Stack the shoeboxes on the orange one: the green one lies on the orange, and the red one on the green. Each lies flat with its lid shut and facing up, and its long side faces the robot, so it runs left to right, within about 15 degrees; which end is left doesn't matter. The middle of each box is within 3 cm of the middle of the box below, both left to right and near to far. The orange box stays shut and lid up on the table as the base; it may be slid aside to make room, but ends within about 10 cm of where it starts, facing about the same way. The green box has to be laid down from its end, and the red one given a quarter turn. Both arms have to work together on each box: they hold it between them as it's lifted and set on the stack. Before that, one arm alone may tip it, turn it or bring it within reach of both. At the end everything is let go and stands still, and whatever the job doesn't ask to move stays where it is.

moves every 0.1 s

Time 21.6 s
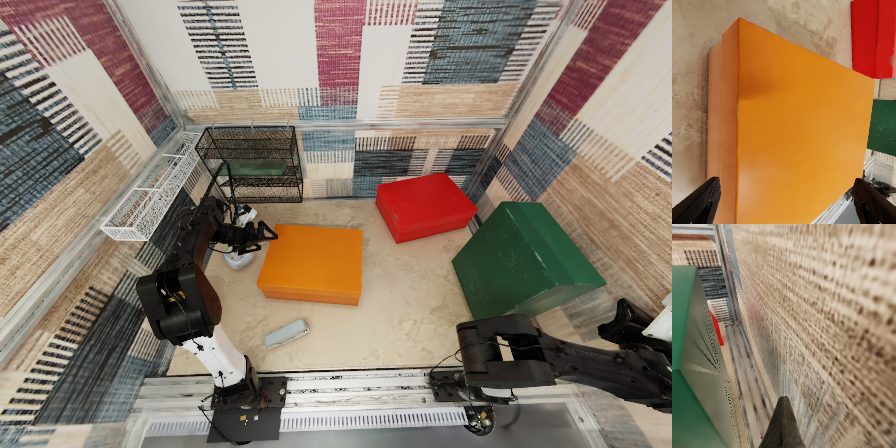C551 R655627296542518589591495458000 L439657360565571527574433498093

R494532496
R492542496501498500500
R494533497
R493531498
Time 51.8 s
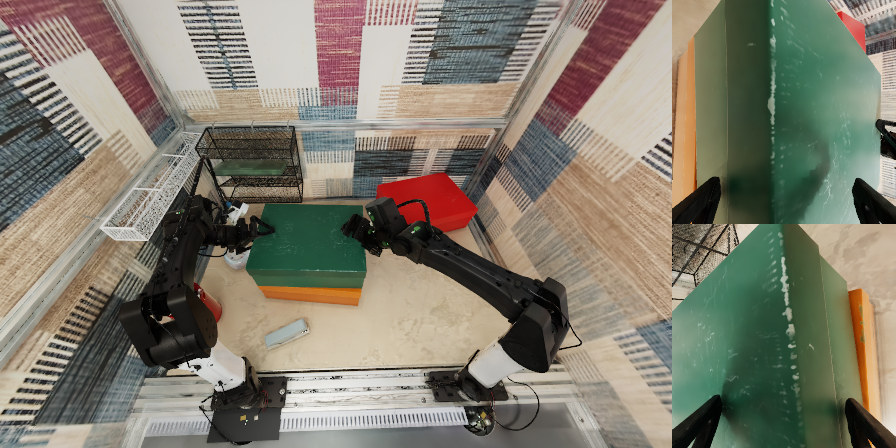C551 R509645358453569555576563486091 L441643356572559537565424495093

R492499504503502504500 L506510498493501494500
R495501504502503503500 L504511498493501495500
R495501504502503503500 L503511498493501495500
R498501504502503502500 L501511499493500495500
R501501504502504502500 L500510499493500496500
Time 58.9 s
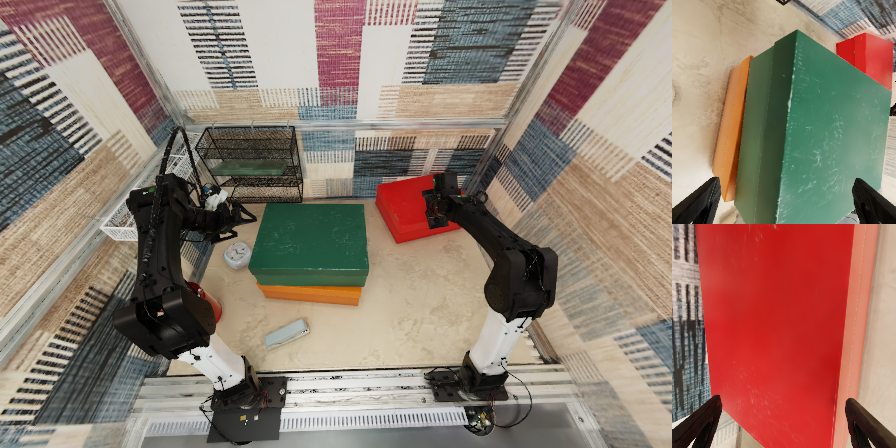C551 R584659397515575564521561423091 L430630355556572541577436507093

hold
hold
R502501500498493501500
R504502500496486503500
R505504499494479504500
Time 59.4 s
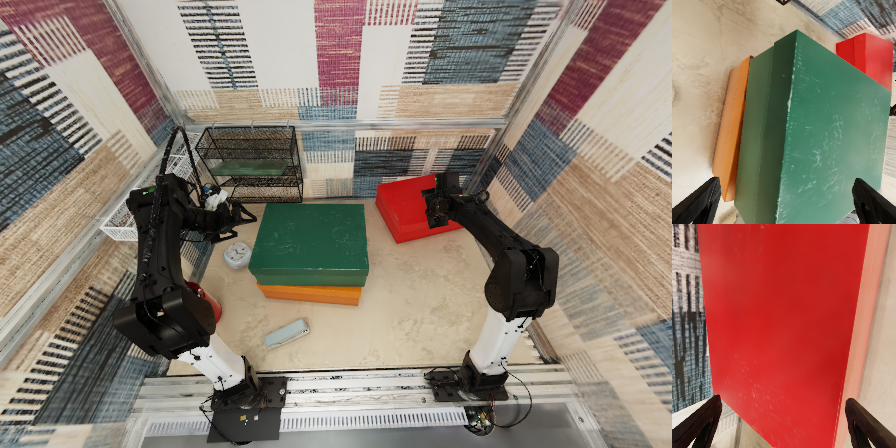C551 R584658397508576564524561425091 L430630355556572541577436507093

R509508497492476504500
R505513495491473504500
R500517493491471504500
R496521492491471505500
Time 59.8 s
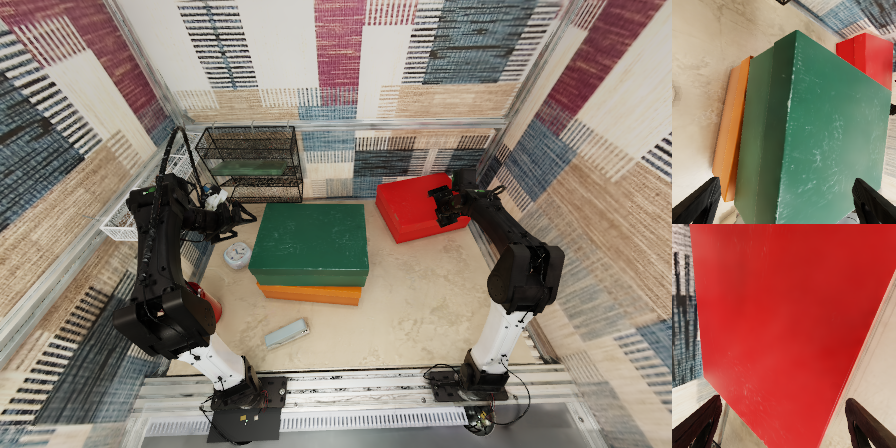C551 R589661399491579560537559428091 L430630355556572541577436507093

R496523491491471505500
R495526491491471506500
R495529491491470506500
R493532490492474505500
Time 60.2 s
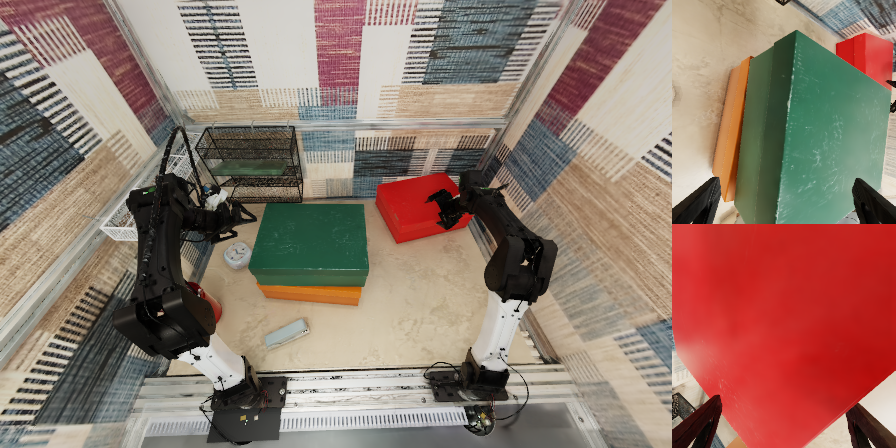C551 R589668399473582550551556435091 L430630355556572541577436507093

R492533490494478505500
R493536481490485503500
R496537475486491501500
R499532475486495500500
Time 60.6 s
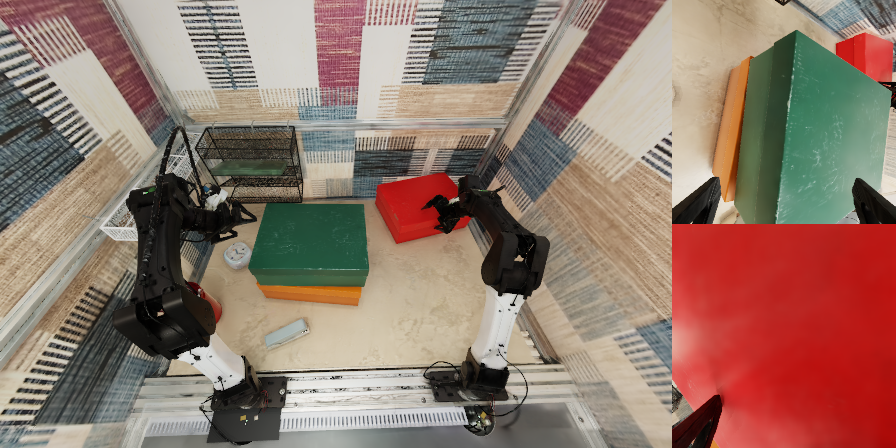C551 R588674399465583544557556440091 L430630355556572541577436507093

R498537466481497500500
R496542457477497501500
R495541449477496501500
R495540440476495501500
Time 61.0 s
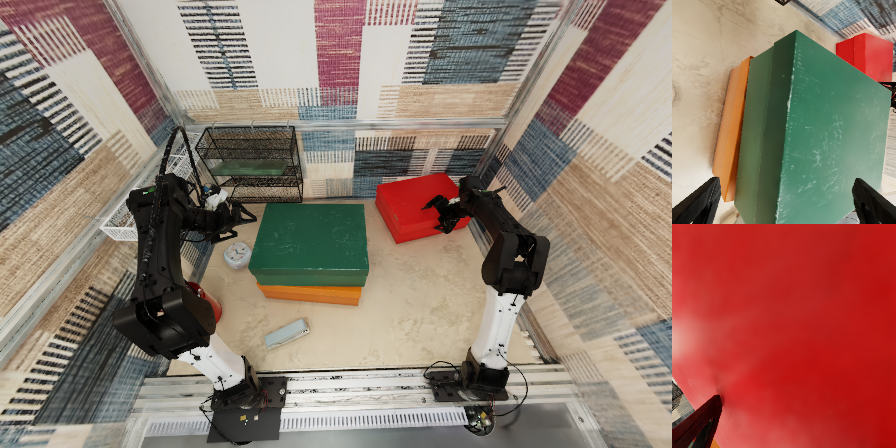C551 R588674399464582544557557441091 L430630355556572541577436507093

R495540432476495500500
R496539436476496499500
R497538435477496499500
R498538434477496498500
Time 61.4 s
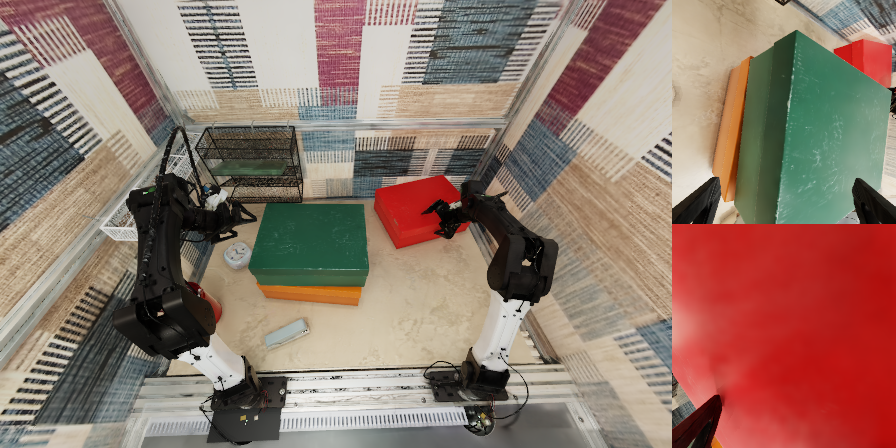C551 R587675392461582542558558443091 L430630355556572541577436507093

R499537438477497498500
R499536436477497498500
R499535434478497497500
R500535437478498497500
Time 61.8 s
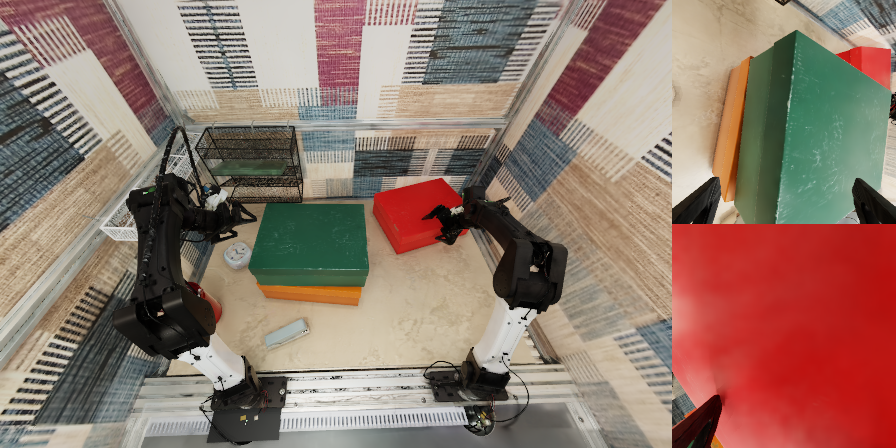C551 R586675385459582541559558444092 L430630355556572541577436507093

R500535435478498497500
R501534435479498497500
R500533428479498497500
R501533436478498497500
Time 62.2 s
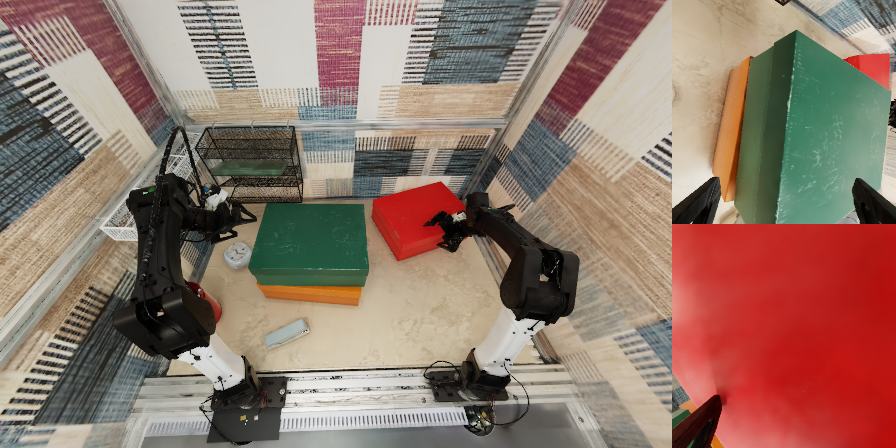C551 R585675377459582540560558444092 L430630355556572541577436507093

R501532436479498497500
R501531435480498497500
R499531425479498497500
R499531434479499497500
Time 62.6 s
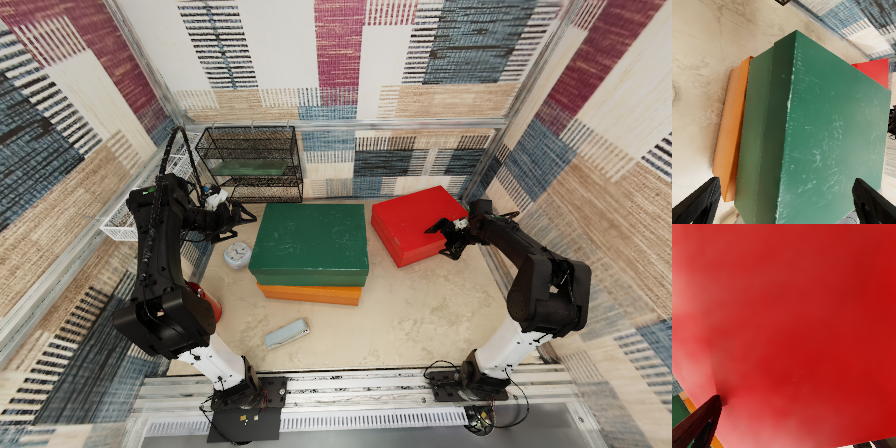C551 R584675369458582539561557445092 L430630355556572541577436507093

R500530435480499497500
R500529434480499497500
R499528426480499497500
R499528423480499497500
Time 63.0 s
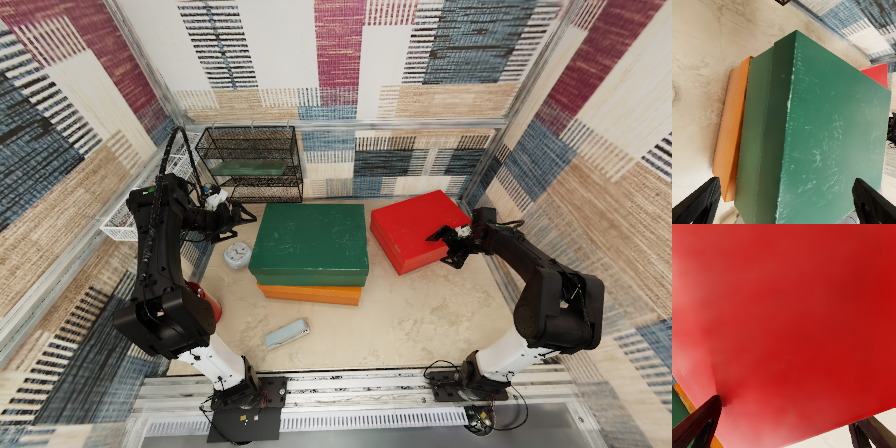C551 R583675360458582539561557445092 L430630355556572541577436507093

R499527423480499497500
R498527426481498498500 L512494494499499501500
R499526429481499498500 L524487488499497503500
R498525435481499498500 L529483485499496504500
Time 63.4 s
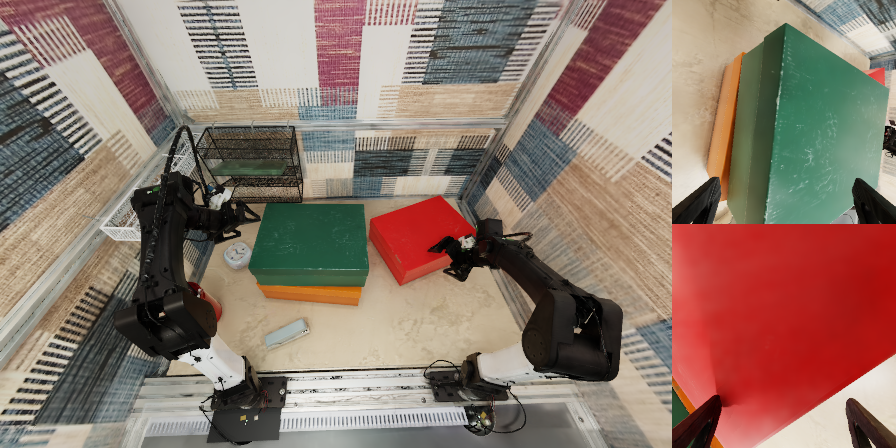C551 R583675349459582539562557445092 L434628354556573540577437506093

R498525436481499498500 L532482481499493505500
R498524437482499498500 L530485481499491505500
R498524436482499498500 L531492482497490505500
R498524442482499498500 L519497489497491504500
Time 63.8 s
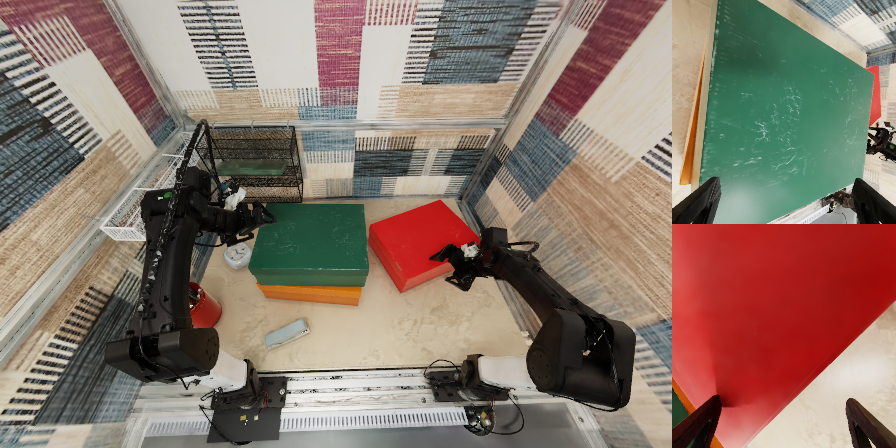C551 R582674341459583538562556445092 L448622347553574541579439507093

R497523443482499498500 L518498491498490504500
R497523442482499499500 L521500490498489504500
R497523438483499499500 L528499487499489505500
R497523443483499499500 L521497490500491504500
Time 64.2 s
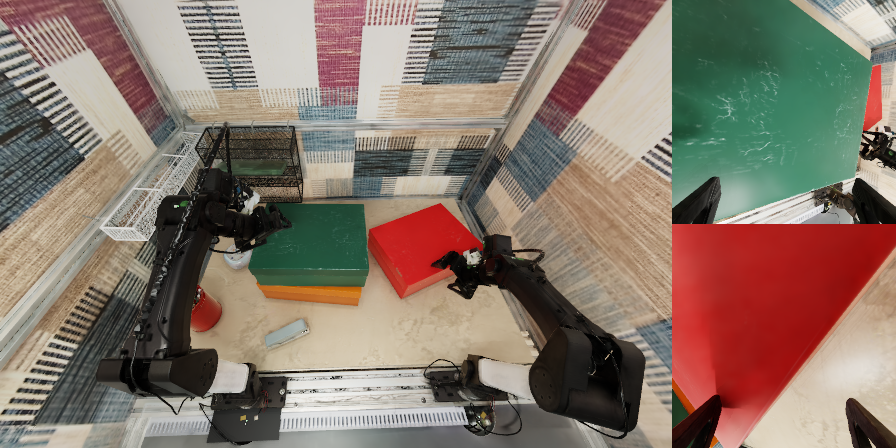C551 R582674335459583538562556445092 L458621342550577540581442510093

R497522445483499499500 L518496492501489504500
R497522447483499499500 L520500493501488503500
R496522446483499499500 L528502489500488504500
R496522450483499499500 L520500493501490503500
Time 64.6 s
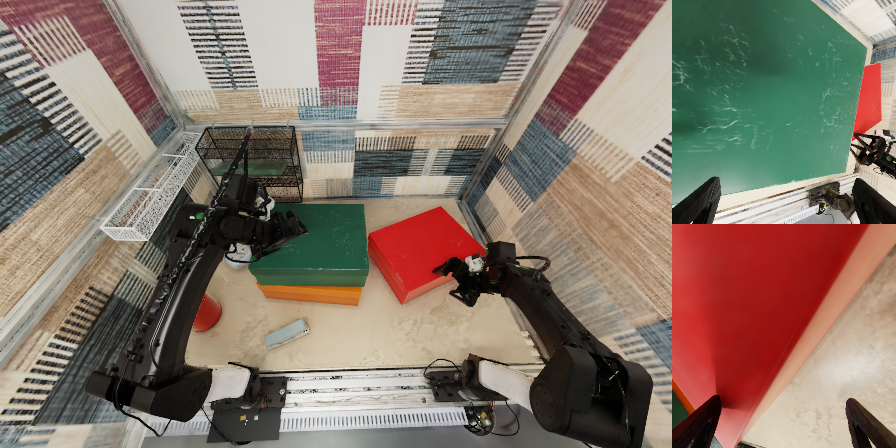C551 R581674330459583538562556445092 L469620336548578541582444512093

R498518462486499499500 L517499495503488502500
R500516472489500499500 L519502495503487502500
R501513480492500499500 L527503491503488503500
R501513480492500499500 L520500496503489502500
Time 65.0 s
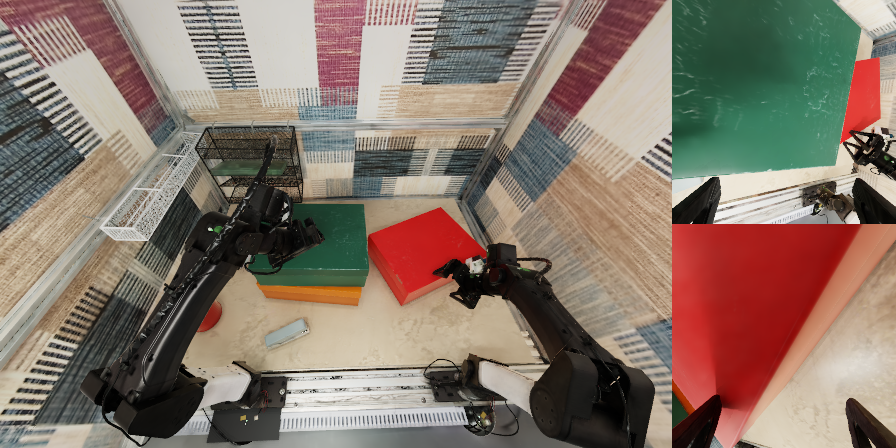C551 R581674329459583538562555445092 L480621331545579541582445514093

R501502486495500499500 L517500499504487501500
R500492491498500500500 L519503498504486501500
R500482497502499500500 L528505493504487501500
R500482498 L520502496504488501500
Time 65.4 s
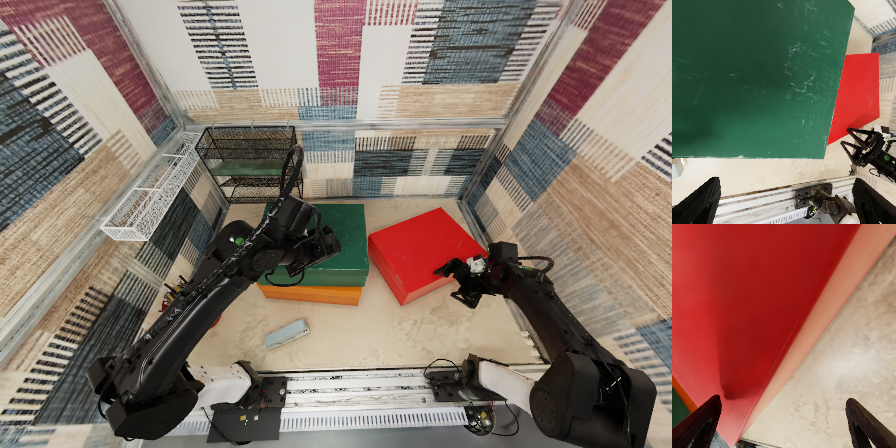C551 R581672329460584538563555445092 L490622325543579543582446516093

R503474499 L518503500505487500500
R506468497 L521506501505486501500
R508461497 L530510498505487501500
R504472494 L523510501504488501500
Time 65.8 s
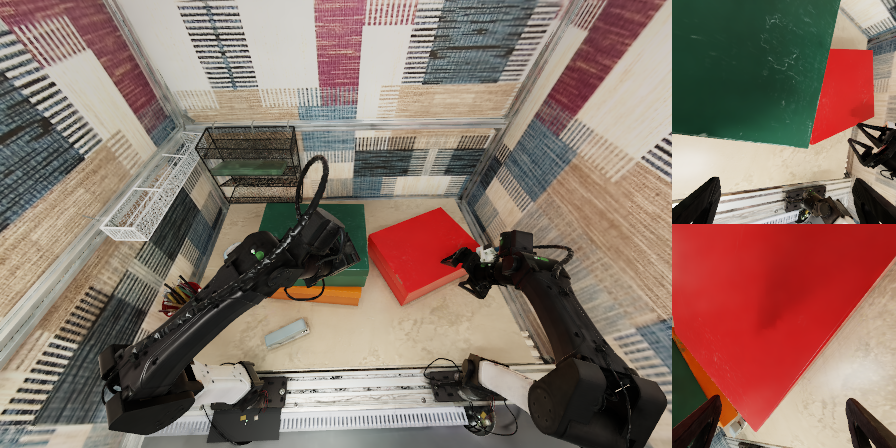C551 R585661333463582543563556447092 L499623321542578547582445518093

R505482497498494503500 L522511504505487501500
R508488503499490503500 L524512503506486501500
R513484512502488502500 L532514500507487501500
R507485508503489502500 L524512502506489500500
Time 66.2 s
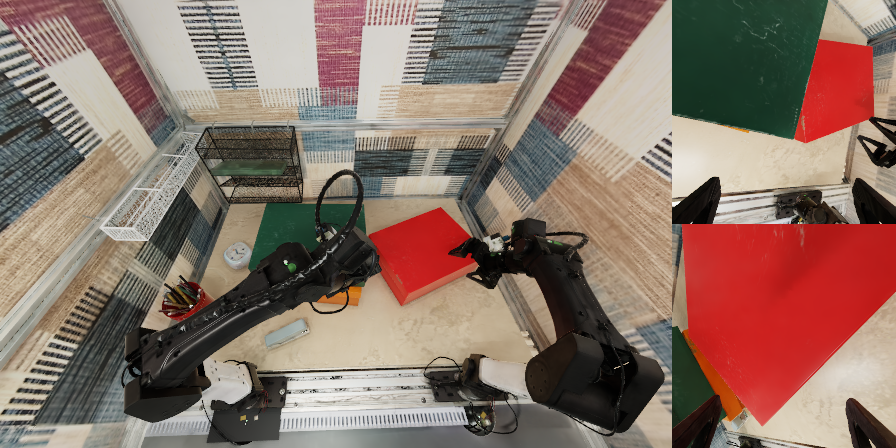C551 R591656338461582541566557450092 L510626317539577550581446521093

R505486511505487502500 L523512507507487500500
R506489515505485503500 L525512508508486499500
R510488524506484503500 L533516506508487499500
R506491516505487502500 L526512506507489499500
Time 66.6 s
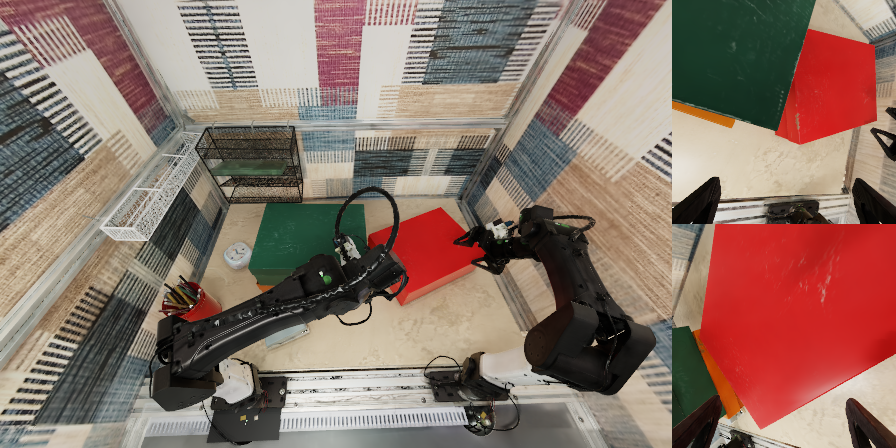C551 R596653346456580541571559461092 L519632315535577553581446524093

R504492515506486503500 L525510511508489498500
R504492517506485503500 L526507515510488496500
R509492527507485503500 L535510514511488496500
R505494518505488503500 L527509512509490497500
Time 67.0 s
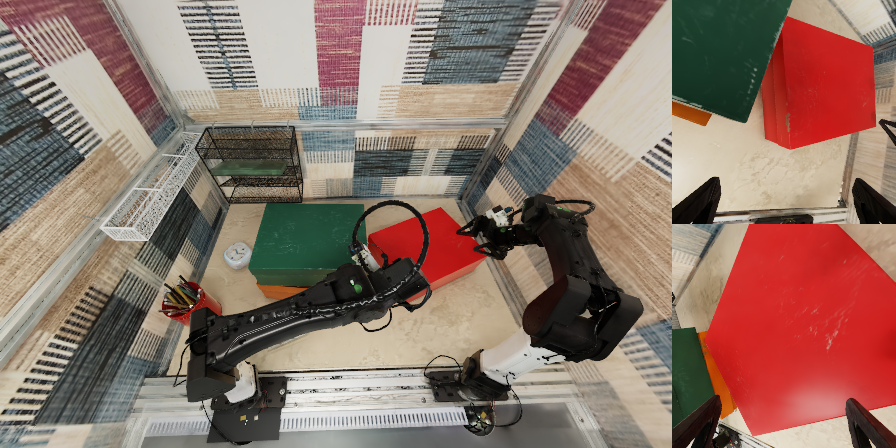C551 R601652356452578541575560474092 L529638316533574558579445526093

R503495516506487504500 L525510518509490497500
R503494518507486504500 L523510525510490497500
R507495526508485504500 L529512530511489496500
R503498517506488505500 L522511525509491497500
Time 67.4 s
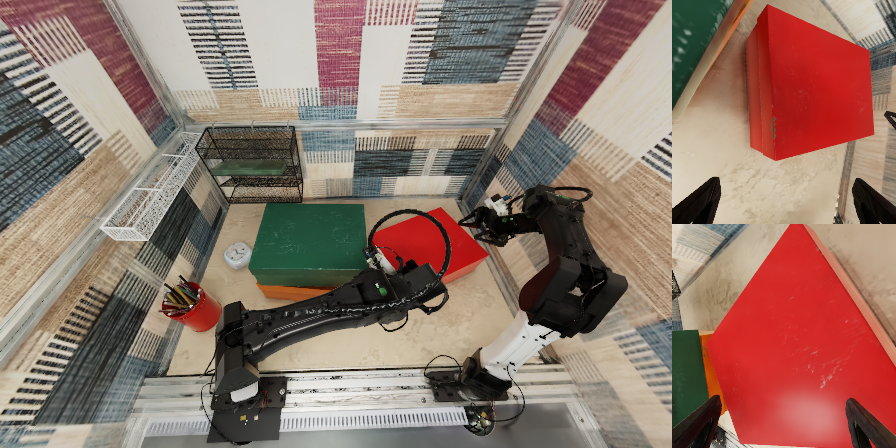C551 R605651366448575542578561488092 L538643319531571563578443526093

R501500515505488505500 L519512528509491497500
R502499516506487505500 L518511533510491497500
R504499523508487505500 L520513537510491497500
R502501516506489505500 L515513533509492498500
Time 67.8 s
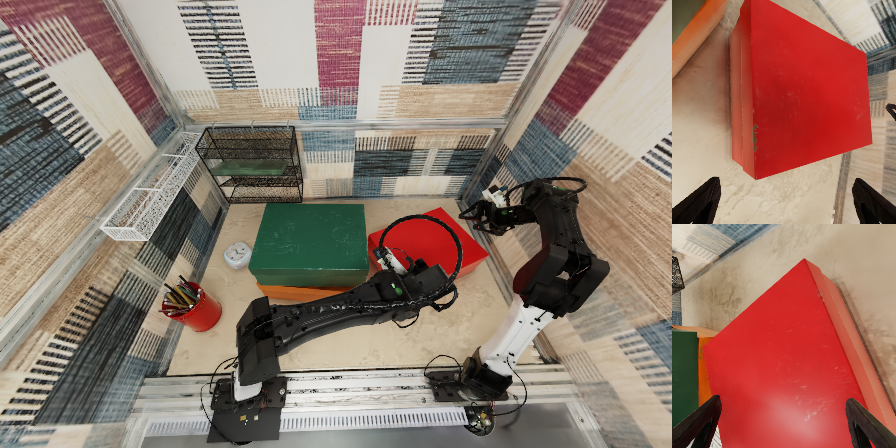C551 R608652376444572542579561501092 L546649325531568566575440527093

R499504509504490506500 L509511532508492499500
R497503506504491506500 L506506530508493499500
R497503506504492506500 L505504529508493499500
R497504504503493506500 L503506527508494500500
